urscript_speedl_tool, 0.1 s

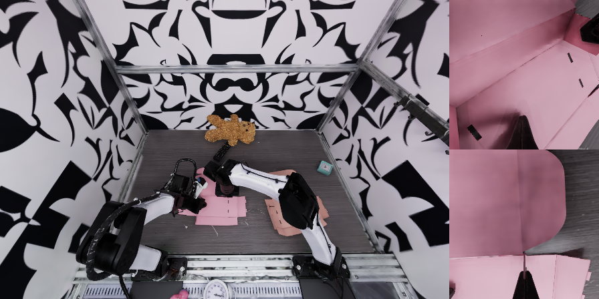R 20 758 336, 6 99 13, 100 -5 -8, 1. L -91 786 293, 57 80 18, 75 -42 -51, 0. Camera 802, 0 78 62, 100 0 0

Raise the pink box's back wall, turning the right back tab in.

speedl(in_tool([-0.017, 0.010, -0.002, -0.02, 0.47, 0.06]), a=5) # right
rq_move(254) # right
speedl(in_tool([0.000, 0.000, 0.000, 0.00, 0.00, 0.00]), a=5) # left
rq_move(255) # left
